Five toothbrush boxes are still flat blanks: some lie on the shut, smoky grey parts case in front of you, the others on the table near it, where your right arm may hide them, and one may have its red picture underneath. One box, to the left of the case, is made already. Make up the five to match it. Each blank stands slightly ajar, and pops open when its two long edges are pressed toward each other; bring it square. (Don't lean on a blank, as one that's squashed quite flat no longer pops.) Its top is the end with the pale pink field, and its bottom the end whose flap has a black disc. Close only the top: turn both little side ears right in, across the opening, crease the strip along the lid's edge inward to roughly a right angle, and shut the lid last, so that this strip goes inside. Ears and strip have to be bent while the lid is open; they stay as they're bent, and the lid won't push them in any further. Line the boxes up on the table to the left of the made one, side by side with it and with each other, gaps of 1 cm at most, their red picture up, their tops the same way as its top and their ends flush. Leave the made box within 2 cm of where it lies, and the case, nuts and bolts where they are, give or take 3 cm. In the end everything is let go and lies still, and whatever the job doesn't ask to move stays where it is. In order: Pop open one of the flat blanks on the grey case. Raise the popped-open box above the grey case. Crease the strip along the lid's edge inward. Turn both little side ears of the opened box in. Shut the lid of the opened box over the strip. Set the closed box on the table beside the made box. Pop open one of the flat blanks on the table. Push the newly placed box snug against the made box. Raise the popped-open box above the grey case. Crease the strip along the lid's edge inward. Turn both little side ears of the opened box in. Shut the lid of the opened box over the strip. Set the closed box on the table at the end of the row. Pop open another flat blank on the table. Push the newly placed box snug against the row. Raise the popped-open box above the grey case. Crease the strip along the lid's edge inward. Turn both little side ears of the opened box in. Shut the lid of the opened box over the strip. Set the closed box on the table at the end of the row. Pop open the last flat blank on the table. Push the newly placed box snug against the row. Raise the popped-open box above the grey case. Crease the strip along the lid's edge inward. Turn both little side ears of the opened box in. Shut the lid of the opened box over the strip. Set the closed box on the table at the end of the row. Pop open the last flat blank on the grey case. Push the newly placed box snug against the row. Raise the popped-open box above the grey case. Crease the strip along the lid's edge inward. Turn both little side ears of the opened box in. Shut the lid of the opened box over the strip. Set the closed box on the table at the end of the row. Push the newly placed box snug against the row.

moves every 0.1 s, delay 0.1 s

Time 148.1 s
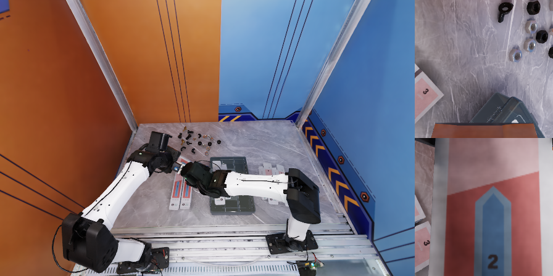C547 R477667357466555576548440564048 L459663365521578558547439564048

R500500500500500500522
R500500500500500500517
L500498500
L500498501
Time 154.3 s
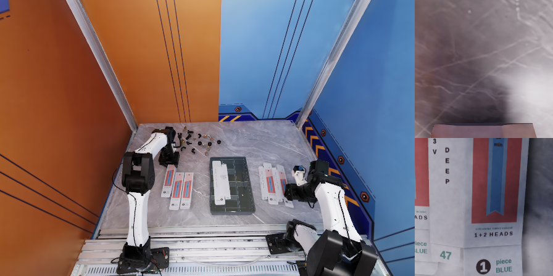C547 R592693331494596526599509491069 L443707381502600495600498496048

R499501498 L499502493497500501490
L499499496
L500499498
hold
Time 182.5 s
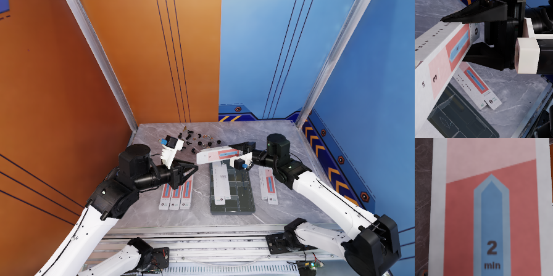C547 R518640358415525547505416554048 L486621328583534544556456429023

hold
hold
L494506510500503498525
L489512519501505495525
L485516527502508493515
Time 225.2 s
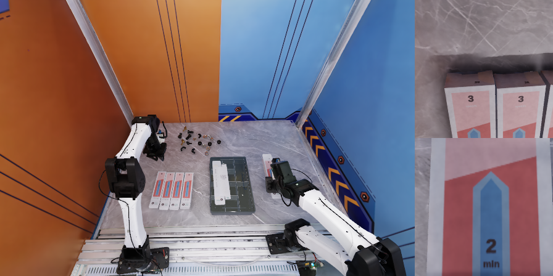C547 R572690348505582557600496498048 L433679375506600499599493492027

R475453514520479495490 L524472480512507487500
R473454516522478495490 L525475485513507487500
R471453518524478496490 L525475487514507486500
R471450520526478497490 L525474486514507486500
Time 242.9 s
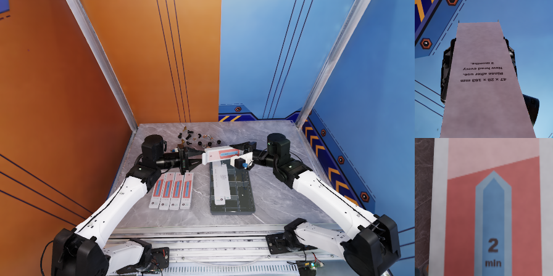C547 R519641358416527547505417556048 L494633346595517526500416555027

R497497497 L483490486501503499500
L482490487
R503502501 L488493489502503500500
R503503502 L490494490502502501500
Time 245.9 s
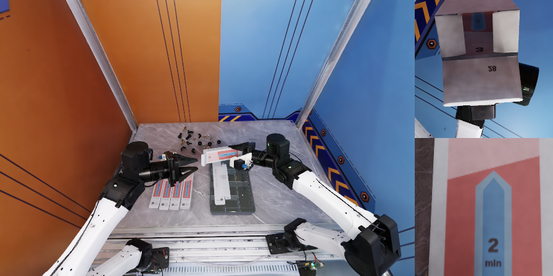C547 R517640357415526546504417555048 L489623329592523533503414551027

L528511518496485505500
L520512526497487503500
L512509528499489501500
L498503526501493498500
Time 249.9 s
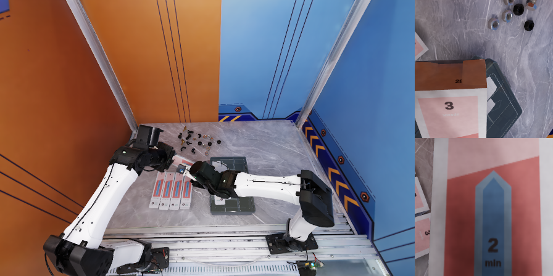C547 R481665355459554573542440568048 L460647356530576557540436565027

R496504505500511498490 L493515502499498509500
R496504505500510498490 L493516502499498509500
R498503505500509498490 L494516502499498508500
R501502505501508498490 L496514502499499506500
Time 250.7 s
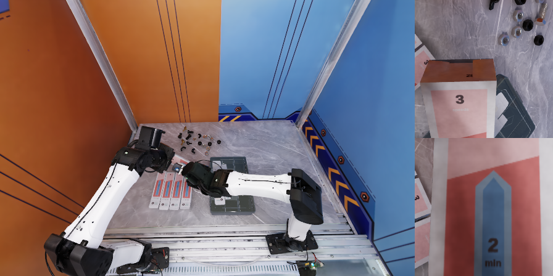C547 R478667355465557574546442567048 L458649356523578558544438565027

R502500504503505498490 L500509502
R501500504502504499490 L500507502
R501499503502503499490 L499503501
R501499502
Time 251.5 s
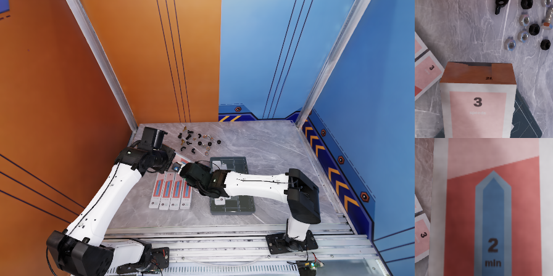C547 R479667356469556577549440563048 L458651357520579558545440566027

L500500500500500500540
L500500500500500500540
L500500500500500500524
hold
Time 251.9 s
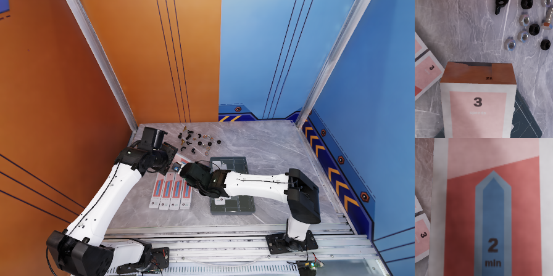C547 R479667356469556577549440563048 L458651357520579558545440566066

hold
hold
L500505503
L500510506500501500500
L501513510501502501500
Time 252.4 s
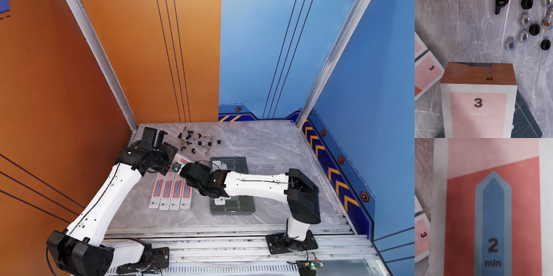C547 R479667356469556577549440563048 L458652357520579558545440566067

L502514512
L503513513502503501500
L502513514
L502507511
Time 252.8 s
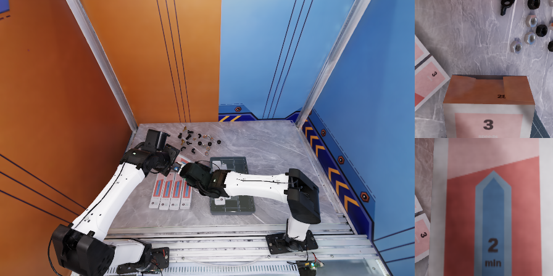C547 R479667356469556577549440563048 L458657359520580557547441566067

L502506511
L501506510
L501507509
L500506507
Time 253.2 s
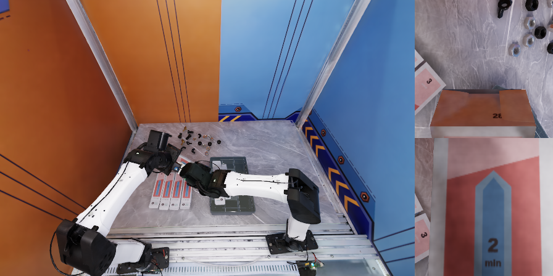C547 R479667356469556577548440563048 L459659362520579558548440564067

L500505507
L500505508
L501507508
L501508508
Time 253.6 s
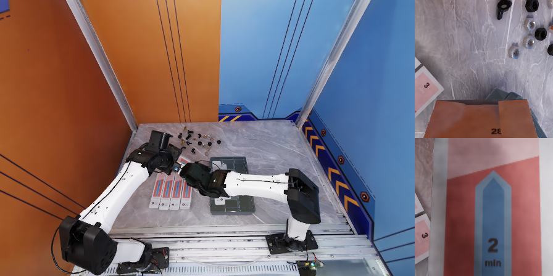C547 R479667356469556577548440563048 L460661363520579558548440564067

L500506506
L500503504
L499501503
L499500502
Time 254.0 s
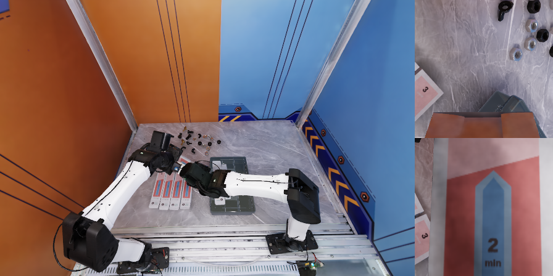C547 R479667356469556577548440563048 L460663364520579558548440564067

L499501502
L499501502
L499501502
hold
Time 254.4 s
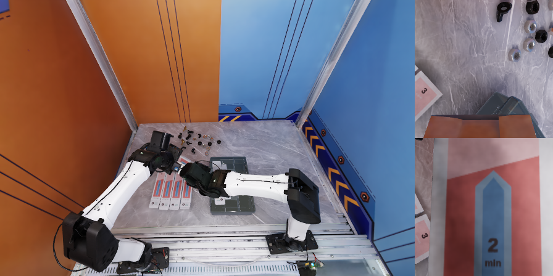C547 R479667356469556577548440563048 L460663365520579558548440564067

hold
hold
hold
hold
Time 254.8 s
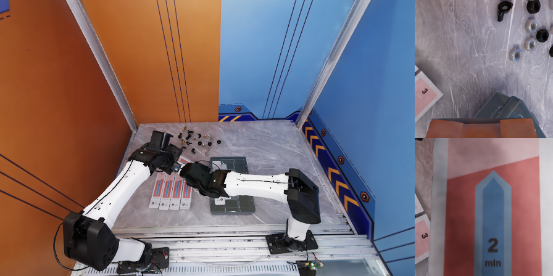C547 R479667356469556577548440563048 L460663365521579558548440564067

hold
L500499500500500500469
L500499500500500500469
L500499500500500500482
L500499500500500500489
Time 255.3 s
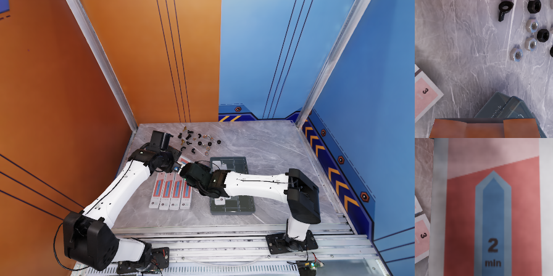C547 R479667356469556577549439563048 L460663365521579558548440564048

L500499500500500500489
L500499500500500500489
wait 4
R500500500500500500540
R500500500500500500540
R500500500500500500534
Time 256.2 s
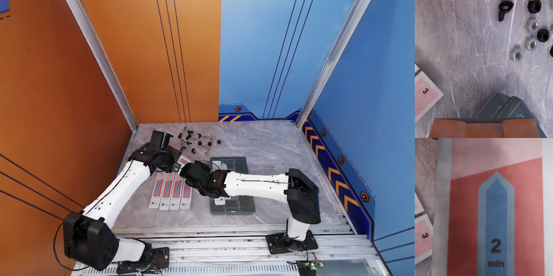C547 R478667356469556577548440564073 L460663365521579558548440564048

R501500501500501500509
hold
hold
hold
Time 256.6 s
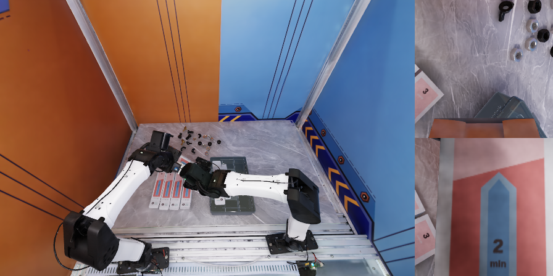C547 R478667356468556577548440564094 L460663365521579558548440564048

hold
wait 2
R503492492
R505485484
R509476474499502501500
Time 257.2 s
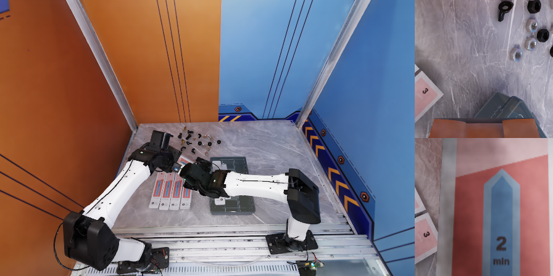C547 R479668355469557576547440564094 L460663365521579558548440564048

R512464468499504503500
R514458473500505506500
R520458479498511510500 L493504502498505502490
R528468483495517511500 L487508504496509505490
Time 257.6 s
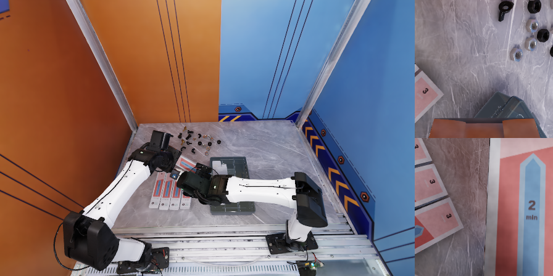C547 R480663345470559575547441565094 L459663365521579557549441564048

R531482491492521512500 L478515507493515508490
R531491497491523513500 L476521506490520510490
R531497503490524513500 L475524504488524510490
R530498506491524514500 L476524502487526511490
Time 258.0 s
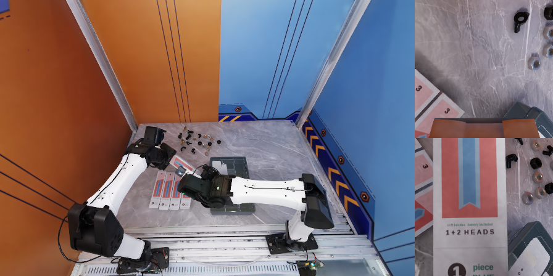C547 R486662342478563575562450560094 L451666369521584550559448562048

R528498508491524515500 L476523500487527511490
R527500509490524515500 L476523499487528511490
R527502508490524515500 L475524498487527510490
R526504506489523515500 L475525497486527510490
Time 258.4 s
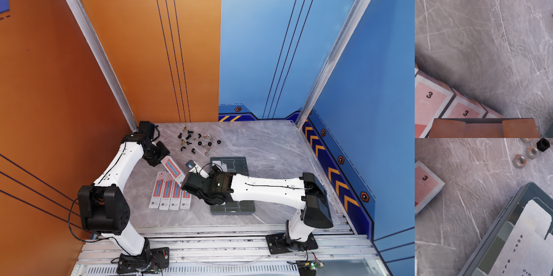C547 R494665344488567573579462548094 L441672373521591536577462552048

R525506505489522515500 L474525497486527511490
R525507504488522515500 L474525497485527511490
R526511503488522514500 L473525496485526511490
R527514502488522513500 L471525495485526511490
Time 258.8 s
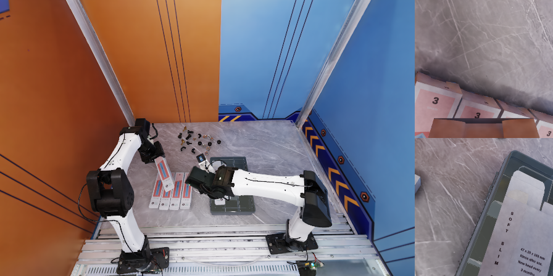C547 R500668347494573568592477532094 L433678376518596521590475535048

R528521499488522513500 L469525494484525512490
R528526497488522514500 L468525495484525512490
R524527495490519512500 L469530495484524512490
R517524495492516512500 L471535495484524512490
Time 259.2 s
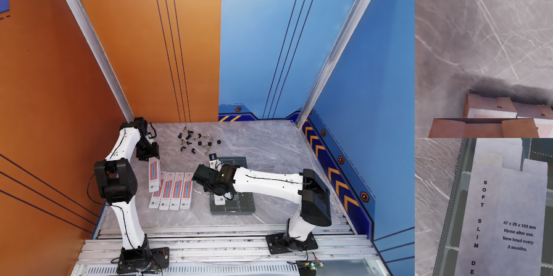C547 R508677347502580560599488513094 L423684380511599509598488515048

R508511496495510510500 L480540493486518509490
R503501498498506509500 L488540494489513506490
R500493499500503507500 L494530493492508504490
R501491500500502505500 L498527494494504503490
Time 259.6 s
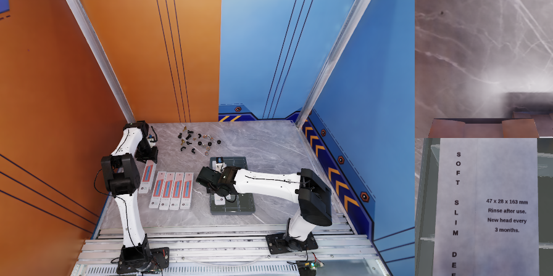C547 R511684346503583555600495503094 L417694381503600498600497498048

R502492500500501503500 L500528494495502502490
R503493499 L502530494495501501490
R503494499 L504530494495501501490
R503496499 L505527494495501500490
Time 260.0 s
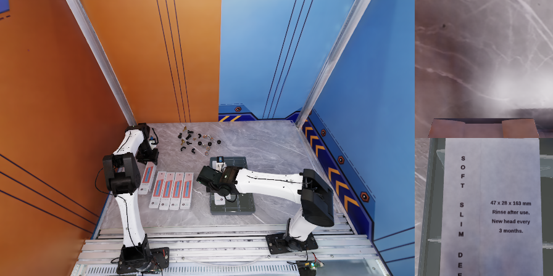C547 R510682346500583556600498502094 L416699382502600498600498496048

R503500500 L505523494495500500490
R503502500 L505522493495500500490
R503502499 L505520492495500500490
R502502499 L506520491495500500490
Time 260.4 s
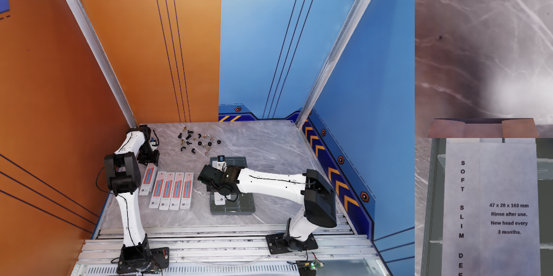C547 R511681346500583556600499502094 L416702382502600498600498496048

L508520491495500500490
L508519490495500500490
L508517490495500500490
L506515490494500500490
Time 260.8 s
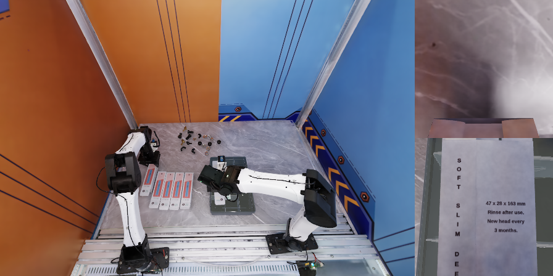C547 R511682346500583556600499502094 L417704382502600498600498496048

L505513490495499500490
L505513490495499500490
L505512490495499500490
L504511491495499500490
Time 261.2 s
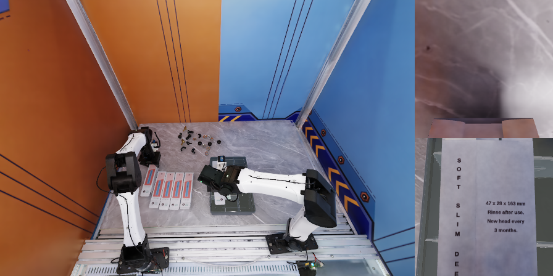C547 R511682346500583556600499502094 L417706382502600498600498496048

L503507494496500500490
L501504495
L500501496
L499499497
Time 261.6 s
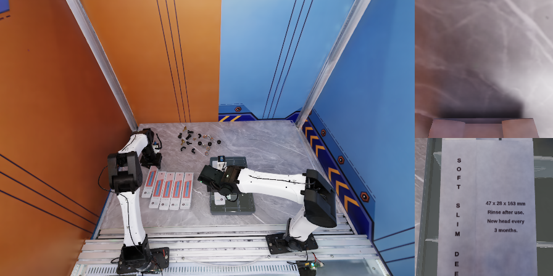C547 R511682346500583556600499502094 L418708381502600495600498496048

L500499497
hold
hold
hold
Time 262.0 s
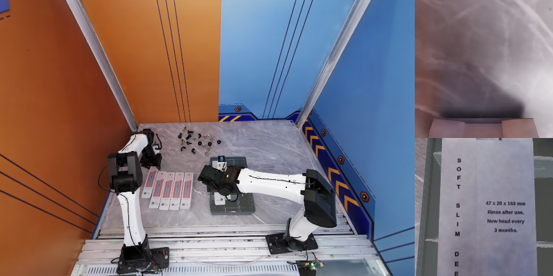C547 R511682346500583556600499502094 L418708380502600494600498496048

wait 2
R499507504 L499499501
R499514509 L498499501
R499520513 L497499501
R498523515 L497499502501499500490
R495518511 L497499502
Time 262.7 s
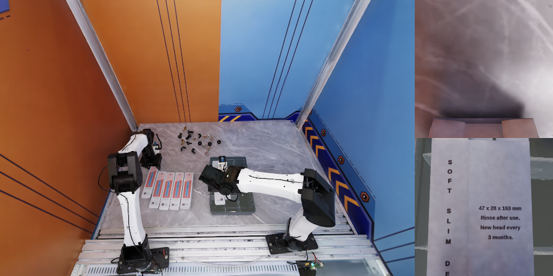C547 R513685348501583555600498501094 L418708380502600493600498496048

R494514508 L498499502
R493512506 L498499502
R494510505 L499499502
R495512504 L499499502
